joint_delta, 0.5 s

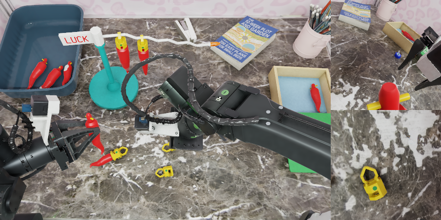R joints 48 94 72 -47 -2 -41, 242 -19 116, 18 29 -94, 98 -2 18, 45. L joints 2 38 13 9 58 -13, 222 167 187, 53 -84 -15, -71 -53 46, 26. Camera -2 3 716, 46 1 -89, 1 -100 0

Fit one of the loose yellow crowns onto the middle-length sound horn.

R551688706256615393501 L500500500500500500474
